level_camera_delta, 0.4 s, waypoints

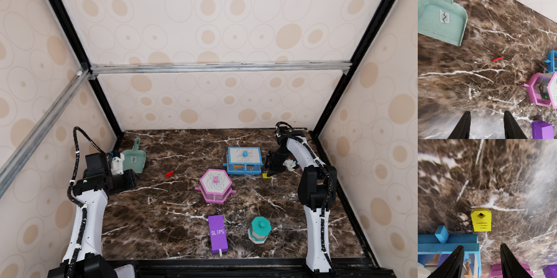R 281 857 572, -27 96 -1, 1 -1 -100, 43. L -297 709 435, 22 77 60, 92 -36 12, 36. Camera 907, -1 74 67, 100 1 0

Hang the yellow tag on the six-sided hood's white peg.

R497532501501499499501 L500500500500500500501
